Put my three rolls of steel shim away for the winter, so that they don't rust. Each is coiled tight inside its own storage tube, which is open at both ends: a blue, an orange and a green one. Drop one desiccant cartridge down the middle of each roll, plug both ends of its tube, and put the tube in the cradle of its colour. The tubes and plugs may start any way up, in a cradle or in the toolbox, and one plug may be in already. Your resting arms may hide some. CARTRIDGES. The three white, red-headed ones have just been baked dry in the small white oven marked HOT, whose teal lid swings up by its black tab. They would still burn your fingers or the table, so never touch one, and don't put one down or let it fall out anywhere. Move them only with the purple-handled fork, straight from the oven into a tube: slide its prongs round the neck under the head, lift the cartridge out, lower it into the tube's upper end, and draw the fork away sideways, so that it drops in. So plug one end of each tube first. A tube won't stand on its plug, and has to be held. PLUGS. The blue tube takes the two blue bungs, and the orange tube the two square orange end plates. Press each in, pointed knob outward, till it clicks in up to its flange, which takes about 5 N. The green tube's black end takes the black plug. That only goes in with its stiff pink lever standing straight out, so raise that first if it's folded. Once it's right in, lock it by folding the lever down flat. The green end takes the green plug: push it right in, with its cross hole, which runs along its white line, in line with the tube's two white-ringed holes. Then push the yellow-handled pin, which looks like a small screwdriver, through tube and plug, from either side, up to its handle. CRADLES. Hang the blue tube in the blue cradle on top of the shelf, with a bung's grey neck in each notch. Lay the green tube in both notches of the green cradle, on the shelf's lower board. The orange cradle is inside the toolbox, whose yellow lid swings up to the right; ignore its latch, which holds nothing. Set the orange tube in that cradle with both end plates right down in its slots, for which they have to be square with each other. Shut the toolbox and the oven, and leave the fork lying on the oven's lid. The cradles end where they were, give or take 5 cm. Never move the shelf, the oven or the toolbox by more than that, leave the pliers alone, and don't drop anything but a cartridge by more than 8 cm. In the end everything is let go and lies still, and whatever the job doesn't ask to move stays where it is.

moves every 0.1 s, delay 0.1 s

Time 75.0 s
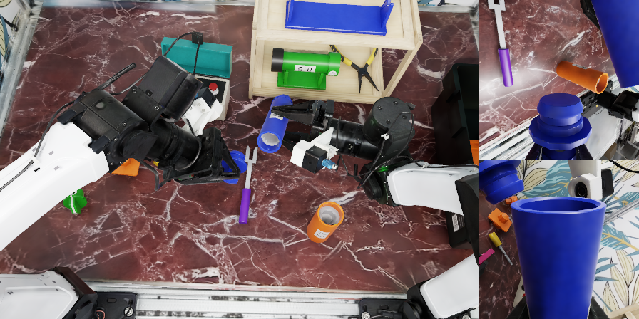C567 R515663336404503527513418556039 L500658309565576494576435495026

L520469484472495491490
L514477485477497494490
L511480487479498495490
L509482488481498495490
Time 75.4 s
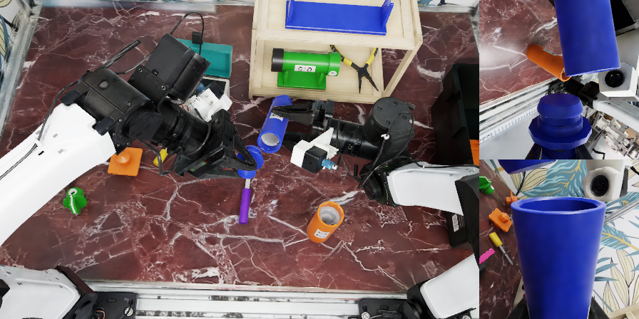C567 R515663336404503527513418556039 L506649307572567483569429513026

L509482490482498495490
L508484492484499496490
L506488493487500497490
L505493496489500498490
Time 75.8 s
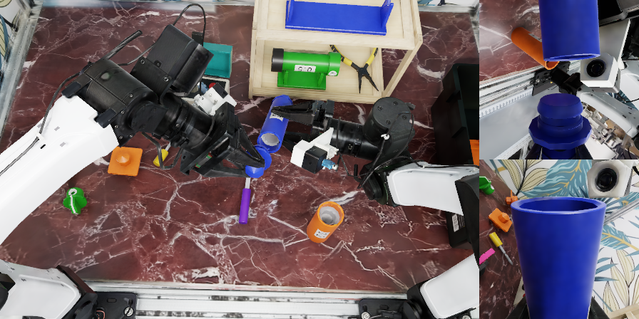C567 R515663336404503527513418556039 L508644306576561477565428524026

L504496498490500499490
L505497501491500499490
L505497503491500498490
L505497503491500498490
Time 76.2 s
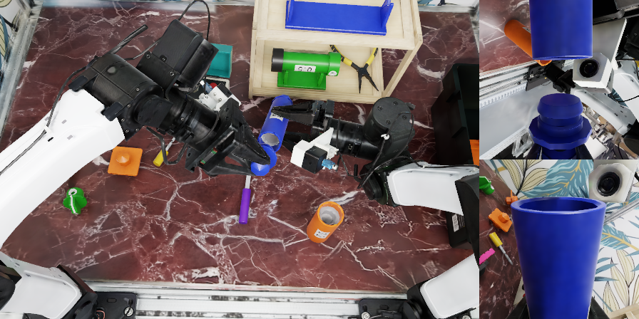C567 R515663336404503527513418556039 L510644306576559474564429529026

L503496502493501498490
L502496500495501498490
L500496498496501499490
L500496498496501499490
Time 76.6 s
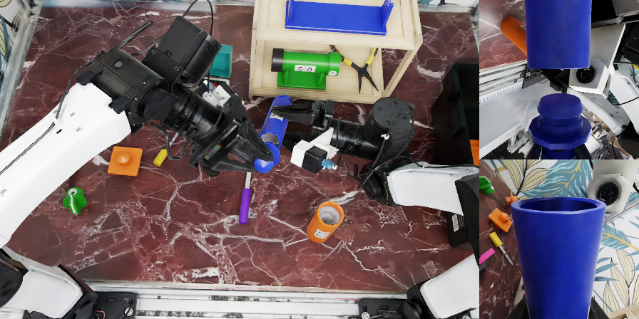C567 R515663335404503527513418556039 L511644307577557472564430532026

L500497498496501499490
L500497498496501499490
L499499498497501500490
L499500498
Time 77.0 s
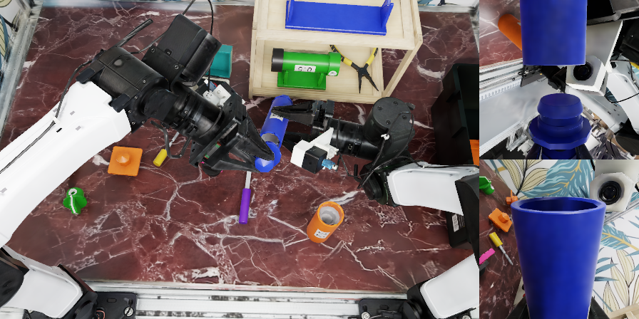C567 R515663335404503527513418556039 L511643307577556471563430533026

hold
hold
hold
hold
